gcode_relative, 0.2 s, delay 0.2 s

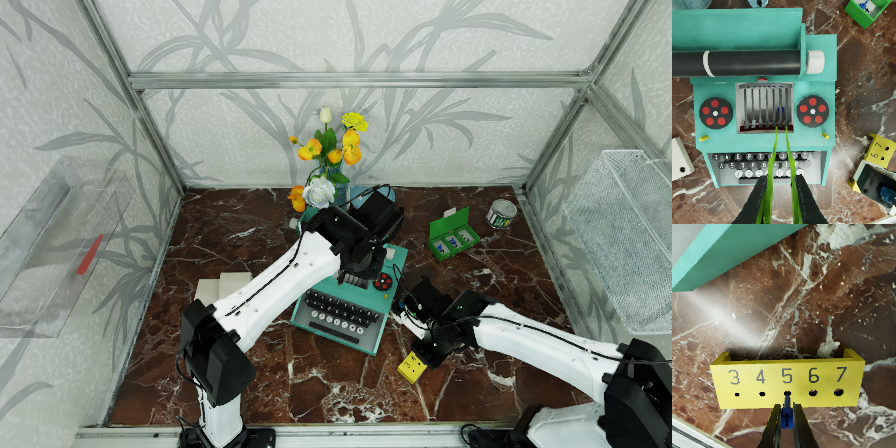R 185 -128 60, 8 7 -99, 68 -73 1, 11. L 320 23 214, 36 -15 -92, -37 -93 1, 20. Camera -79 74 873, 61 0 -79, 0 -100 0

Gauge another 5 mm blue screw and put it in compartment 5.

T1 G91 G1 X0.0 Y0.1 Z-1.0 A-0.1 B0.1 C0.0 S4.3
T2 G91 G1 X-0.5 Y0.2 Z-0.7 A0.0 B0.0 C0.0 S20.1
